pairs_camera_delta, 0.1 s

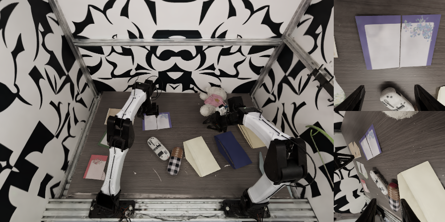R 214 74 893, -66 25 71, 66 64 39, 32. L -101 34 991, 9 59 81, 99 -11 -3, 70. Camera 904, 1 -62 -78

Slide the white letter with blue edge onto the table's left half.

R: position x=+0 y=+0 z=+0 grip=+1 | L: position x=+0 y=+2 z=+2 rotation rx=-0.2 ry=-0.3 rz=+0.3 grip=+1
